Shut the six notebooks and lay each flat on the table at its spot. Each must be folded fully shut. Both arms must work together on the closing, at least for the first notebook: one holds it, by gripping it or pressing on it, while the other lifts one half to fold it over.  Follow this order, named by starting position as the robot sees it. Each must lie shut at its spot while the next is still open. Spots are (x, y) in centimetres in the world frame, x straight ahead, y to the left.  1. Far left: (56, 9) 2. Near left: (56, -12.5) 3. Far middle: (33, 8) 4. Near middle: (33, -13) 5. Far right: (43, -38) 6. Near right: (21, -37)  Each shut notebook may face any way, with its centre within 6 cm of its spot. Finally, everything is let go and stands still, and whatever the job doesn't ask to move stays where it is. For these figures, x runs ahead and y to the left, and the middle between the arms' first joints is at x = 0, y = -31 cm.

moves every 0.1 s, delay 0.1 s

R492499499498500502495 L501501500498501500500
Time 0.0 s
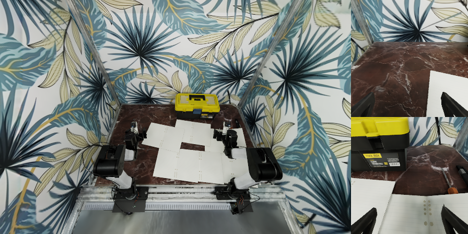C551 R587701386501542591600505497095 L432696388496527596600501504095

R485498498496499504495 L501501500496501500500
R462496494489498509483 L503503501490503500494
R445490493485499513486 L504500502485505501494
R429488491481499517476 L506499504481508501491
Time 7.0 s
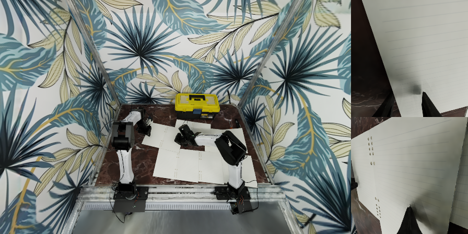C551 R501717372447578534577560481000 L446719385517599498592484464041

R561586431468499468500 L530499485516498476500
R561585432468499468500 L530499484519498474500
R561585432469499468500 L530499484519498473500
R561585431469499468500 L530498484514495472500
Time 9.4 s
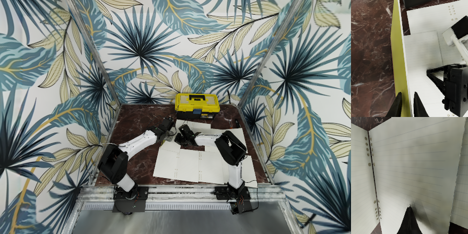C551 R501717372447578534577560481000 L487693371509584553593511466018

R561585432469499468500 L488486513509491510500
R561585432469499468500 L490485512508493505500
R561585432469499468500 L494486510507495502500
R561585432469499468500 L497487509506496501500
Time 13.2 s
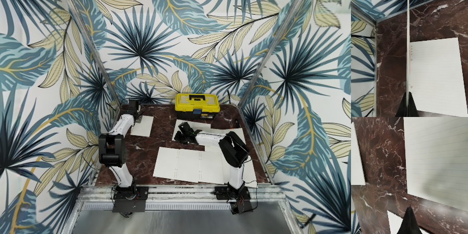C551 R500710372449579534578560481000 L419686407474578557594535494002

R500502500 L446511537503498503499
R500502500 L459513532503499505499
R500502500 L468512528503499507499
L487511521503500514514
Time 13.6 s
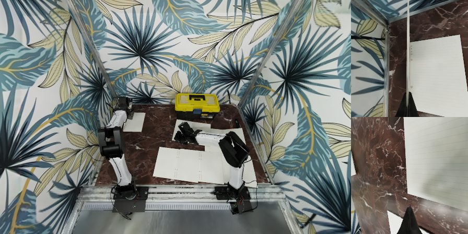C551 R500710372449579534578559481000 L405690416471577556593537497002

R500502500 L501513515502499521505
L509518509502498521512
L517525505500498519508
L515531502500497513522
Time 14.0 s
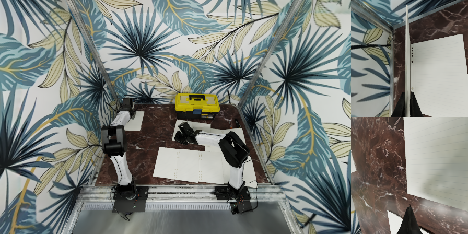C551 R500710372449579534578560481000 L410693419461571559586551495016

L511535501500496509515
L511539500501496506516
L512542500501495504509
L511541499501495503506
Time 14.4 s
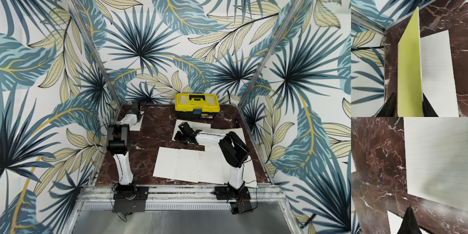C551 R500710372449579534578560481000 L416702419458569558583555494038

L513537500502495503500
L513522499502495502500
L513509499503495500500
L508492499502495497500
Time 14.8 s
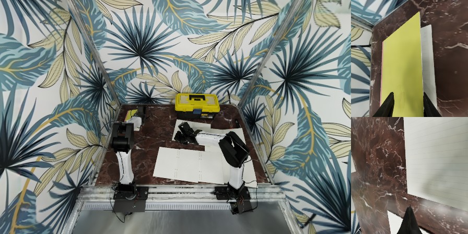C551 R500710372449579534578560481000 L422710419458570558583555494040

L503481498502495495500
L498479498501495495500
L499480498501497496500
L498485498501497497500
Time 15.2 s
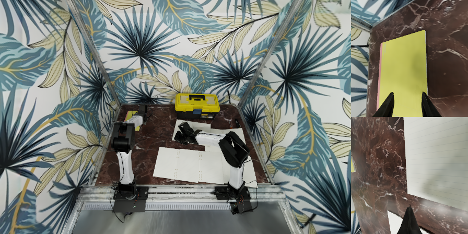C551 R500710372449579534578559481000 L425706420460571558586551496040

L496490497501497499500
L495493497501497500500
L495493498502497500500
L495492498502497500500
